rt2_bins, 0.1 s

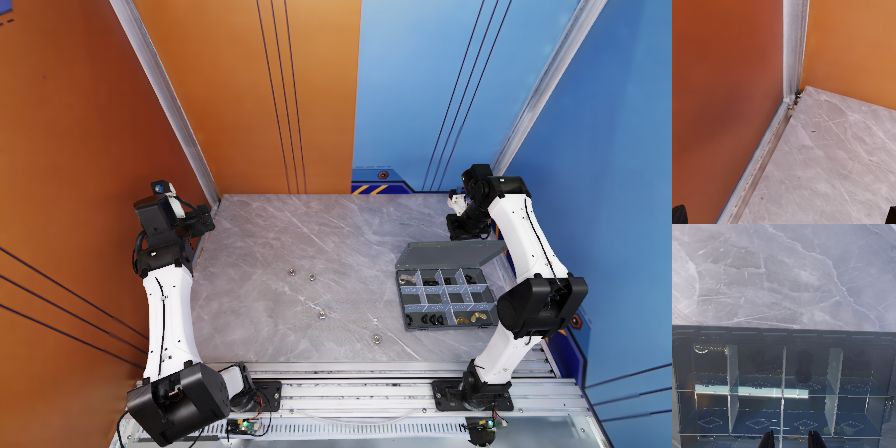R 367 -297 232, 22 0 -98, 7 -100 2, 19. L 359 455 338, 84 34 -43, 38 -93 -1, 95. Camera -123 56 875, 65 0 -76, 0 -100 0

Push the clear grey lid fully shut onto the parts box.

0 119 127 126 128 131 128 202 128 128 128 128 128 128 2
